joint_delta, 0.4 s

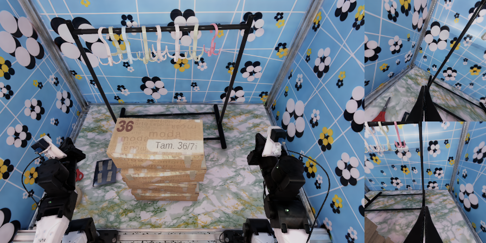R joints -2 27 40 -18 -3 3, 254 -303 344, 100 3 -8, 2 -100 -5, 0. L joints 8 30 24 6 -10 -23, 277 373 290, 95 31 -3, 30 -88 38, 0. Camera -118 -51 879, 64 1 -77, 0 -100 -1

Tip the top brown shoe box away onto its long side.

R496469456582397364500 L567462441626695665500
